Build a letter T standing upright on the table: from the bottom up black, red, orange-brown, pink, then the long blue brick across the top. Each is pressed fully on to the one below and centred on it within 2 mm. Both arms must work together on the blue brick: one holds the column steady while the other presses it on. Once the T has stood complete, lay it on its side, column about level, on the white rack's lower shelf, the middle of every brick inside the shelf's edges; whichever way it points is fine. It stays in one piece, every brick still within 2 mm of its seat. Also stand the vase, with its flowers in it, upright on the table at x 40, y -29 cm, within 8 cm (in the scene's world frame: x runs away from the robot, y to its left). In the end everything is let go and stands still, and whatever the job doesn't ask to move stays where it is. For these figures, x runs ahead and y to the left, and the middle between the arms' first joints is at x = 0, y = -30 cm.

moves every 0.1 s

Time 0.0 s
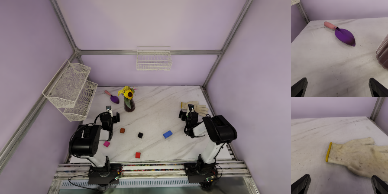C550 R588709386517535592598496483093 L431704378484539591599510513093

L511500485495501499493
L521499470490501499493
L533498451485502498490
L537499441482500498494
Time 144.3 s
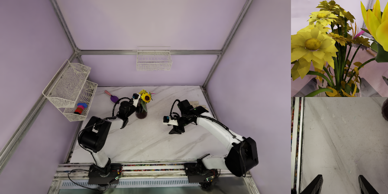C550 R539687334446584497501505600056 L497679388564515576577497436065

L535477480513494494490
L527482484512494494490
L517485490511495494490
L511489494509495494490
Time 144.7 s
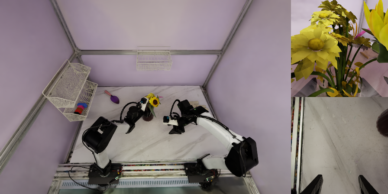C550 R539687334446584497501505600056 L509679382563511577578500437065

L503491497508497494490
L499494498507497495490
L498496498505498496490
L498498498504499496490
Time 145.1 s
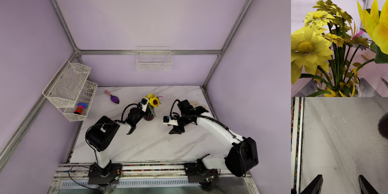C550 R539687334446584497501505600056 L510679382561507579579500439065

L498500497504499497490
L498502497503500497490
L498503497503500498490
L498504497
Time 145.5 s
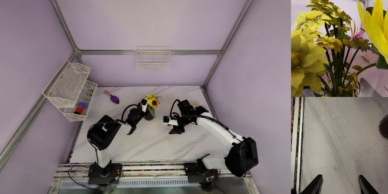C550 R539687334446584497501505600056 L510679383561504579579500439065

L498504496
L498504496
L498504496
L498504496
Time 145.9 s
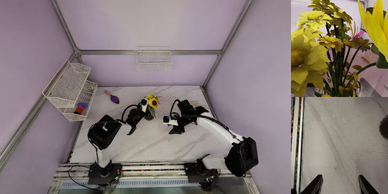C550 R539687334446584497501505600056 L510679382561503579579500439065

L498504496
L498504496
L498504497
L499503498
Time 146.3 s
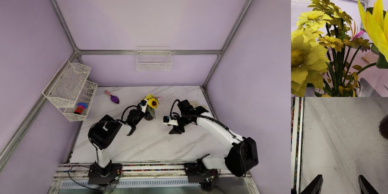C550 R539687334446584497501505600056 L509679382561502579580500439065

L500503499
L500503499
L500503499
L500503499
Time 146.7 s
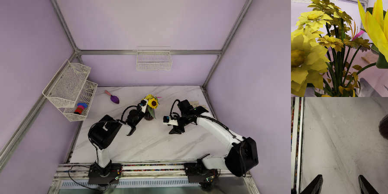C550 R539687334446584497501505600056 L509679382561502579580500439065

L500503499
L500503500
L500503500
L500503500
L500503500
L500503500
L500503500499500501514
L500503500
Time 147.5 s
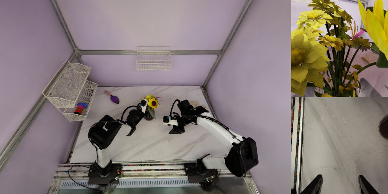C550 R539687334446584497501505600056 L509679382561502579580500439066

L500502500
L500496501501500499491
L501492501502500499490
L501492501502500498494
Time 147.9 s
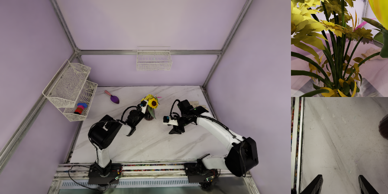C550 R539687334446584497501505600056 L509682381561506579579500439068

L501492501
L501492501
L501492501
L501493501502500499525
L501492501502500499525
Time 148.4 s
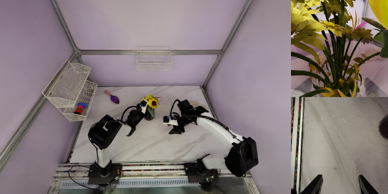C550 R539687334446584497501505600056 L509682381561505579579500439085

L501493501502500499514
L500494501
L500495500
L500496500
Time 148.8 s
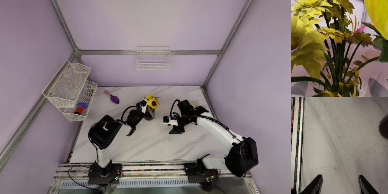C550 R539687334446584497501505600056 L509681382561504579580500439092

L493498491
L487499483
L475502467
L467503456
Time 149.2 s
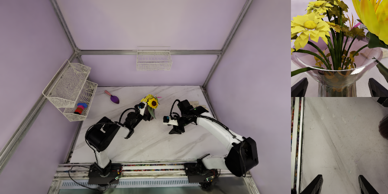C550 R539687334446584497501505600056 L505682375561505579579500439092

L461504449
L459504448
L463505454
L468505461
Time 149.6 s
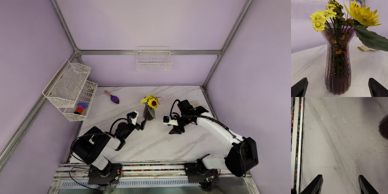C550 R539687334446584497501505600056 L494683361560505580580500440092

L476504470
L480505475
L488505484
L493505491
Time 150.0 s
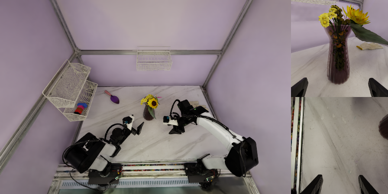C550 R539687334446584497501505600056 L487683352561502580580500439092

L496505496
L496506496
L496506497
L496506497
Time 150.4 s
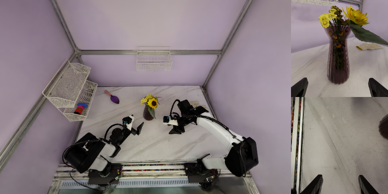C550 R539687334446584497501505600056 L487683352561502579579500439092

L497506497
L498504498
L499502499
hold
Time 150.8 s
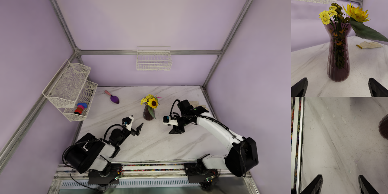C550 R539687334446584497501505600056 L486684352561503579579500439092

hold
hold
L500503500
L500502500
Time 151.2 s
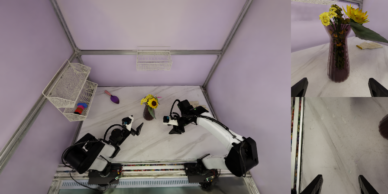C550 R539687334446584497501505600056 L486684351561502579579500439092

L500502500
L500503500
L500502500
hold
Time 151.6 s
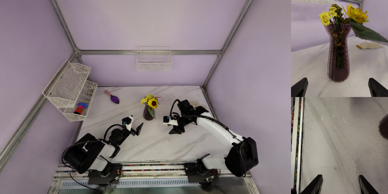C550 R539687334446584497501505600056 L486684351561503579579500439092

hold
hold
hold
hold
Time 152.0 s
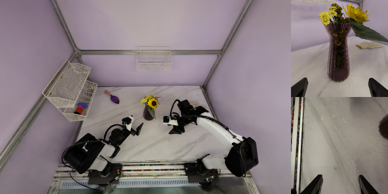C550 R539687334446584497501505600056 L486684351561503579579500439092

done
